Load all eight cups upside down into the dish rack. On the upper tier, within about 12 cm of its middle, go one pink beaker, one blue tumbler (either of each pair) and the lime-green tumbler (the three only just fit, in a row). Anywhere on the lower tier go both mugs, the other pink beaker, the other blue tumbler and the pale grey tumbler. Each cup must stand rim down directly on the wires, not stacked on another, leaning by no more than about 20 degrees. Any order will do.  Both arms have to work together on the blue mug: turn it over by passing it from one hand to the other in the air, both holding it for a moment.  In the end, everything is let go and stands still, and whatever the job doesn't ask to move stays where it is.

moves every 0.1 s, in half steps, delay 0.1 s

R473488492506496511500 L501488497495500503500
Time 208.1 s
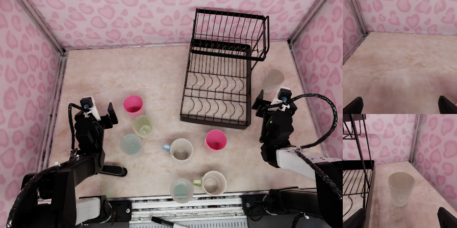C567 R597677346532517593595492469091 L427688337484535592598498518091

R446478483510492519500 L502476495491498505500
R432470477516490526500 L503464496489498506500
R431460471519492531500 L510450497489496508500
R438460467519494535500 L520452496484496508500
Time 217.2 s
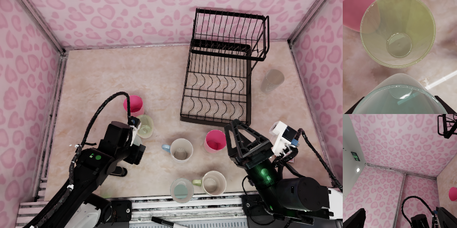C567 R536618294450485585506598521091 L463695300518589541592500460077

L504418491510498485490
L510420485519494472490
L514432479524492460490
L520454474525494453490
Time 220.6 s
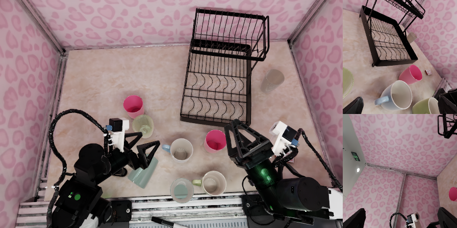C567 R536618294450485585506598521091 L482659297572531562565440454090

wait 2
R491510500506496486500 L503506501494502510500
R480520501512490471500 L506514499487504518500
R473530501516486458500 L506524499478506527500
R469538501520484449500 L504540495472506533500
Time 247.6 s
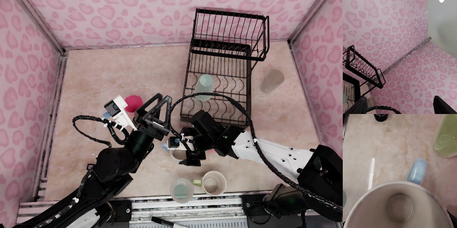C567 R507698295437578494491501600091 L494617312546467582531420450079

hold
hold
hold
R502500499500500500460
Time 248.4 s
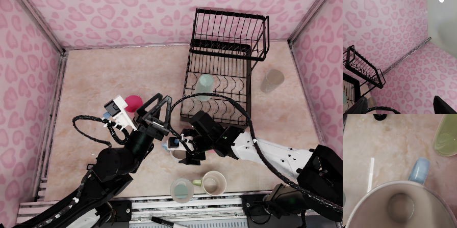C567 R507698295437578494492501600082 L494617312546467582531420450079

R502482499 L496496493502506495500
R502462499 L493492486504510491500
R499432503497504504490 L491488475505516484500
R496404509496510509490 L489488467507520478500
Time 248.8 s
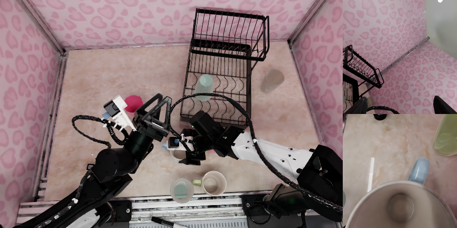C567 R508698295439579493492503600082 L494616311548464580528420447079

R485382524494520523490 L494492471507520478500
R472364542495528539490 L499494476506518481500
R467360549492534549490 L504494482505514484500
R465360554491536557490 L505496484504512486500
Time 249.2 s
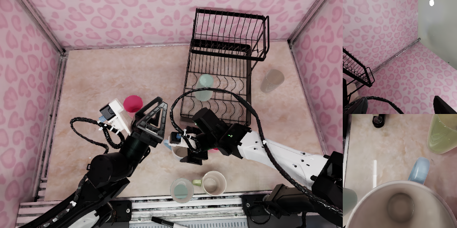C567 R509689297435576497505509599082 L493614307550458576518420443079

R461356554491534561490 L506502486502512487500
R461354550492532563490 L509508486500512491500
R466354547492532563490 L511514483498512492500
R470354545494532562490 L512514480498512492500
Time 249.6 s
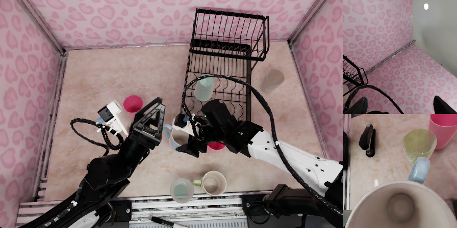C567 R506678304423563507524519595082 L493613306550454573512420441079

R473348548497532563490 L511514478498512492500
R475342551499532566490 L508512477500510491500
R480338553501532567490 L506510477499510489500
R486360541506522555490 L502508483500508491500
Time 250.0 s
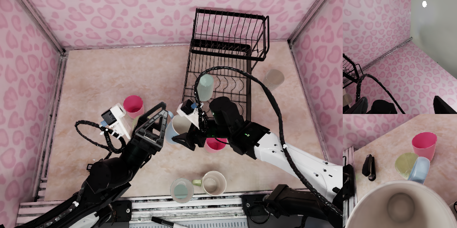C567 R504668310415549517537533587082 L495614302553452570508420440079

R490356541508522554490 L502508486500506491500
R496350545507526557490 L501510484499506489500
R504340550507530562490 L505514479497508490500
R504352543513524554490 L502514487496506493500
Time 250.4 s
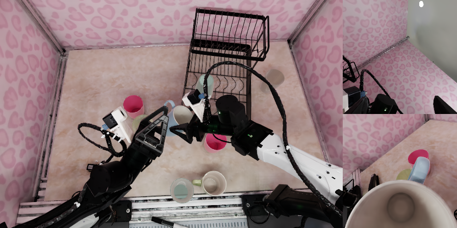C567 R504661314411537526542545579082 L496614299553450568503421439079

R510344540514524556490 L502516487495504494500
R516338539514524561490 L502516487495504494500
R514354531516520552490 L502518487495504494500
R522342529516520557490 L500518491495504494500
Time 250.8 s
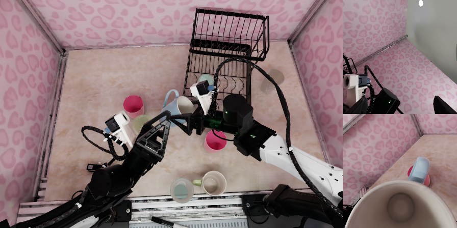C567 R505653319410525535543556571082 L497615297554450567501420440079

R518358518519514549490 L497514495495502496500
R525344518517518554490 L500518491495504494500
R523358513520514546490 L501516493495504496500
R534342509517514554490 L503520492493504495500
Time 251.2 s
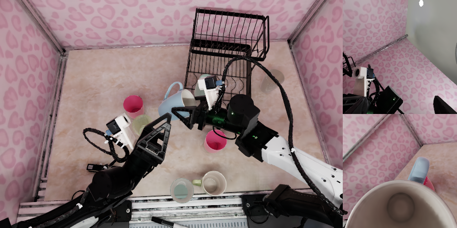C567 R506646321410515540540564565082 L498617296555450567500420441079

R532356506520512546490 L501516497494502497500
R542342503517512554490 L504522495492502497500
R536356499521510545490 L502520499492502497500
R530370498523508540490 L502520499492502497500
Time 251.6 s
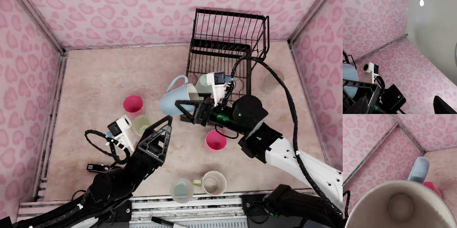C567 R508639322411506544534572560082 L498617295555451568499419442079

R541362488521506543490 L505522504490502498500
R552354479517506550490 L509524504490502498500
R549360481519504544490 L509524504491502500500
R549354477521504545490 L510526506491502500500
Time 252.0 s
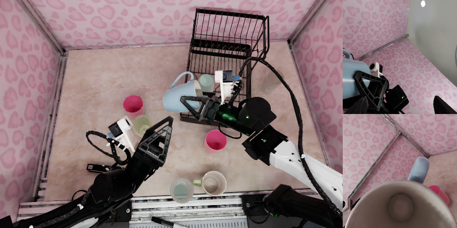C567 R512633322412498547528578556082 L499618295555452569498418443079

R537372480522502538490 L505522506491502500500
R538380473521500536490 L509520509491502500500
R541384467521498536490 L513518511490502498500
R541386462521498536490 L514518513491502500500
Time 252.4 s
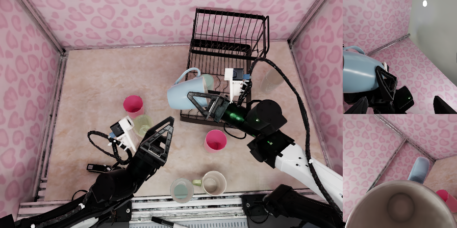C567 R515628321413492548522582553082 L499619296555453569499417445079

R540386461523498535490 L514514513493502499500
R535388464524498533490 L509504509494502497500
R534392466523498531490 L507500510495500496500
R533396469525500530490 L506496508495500496500
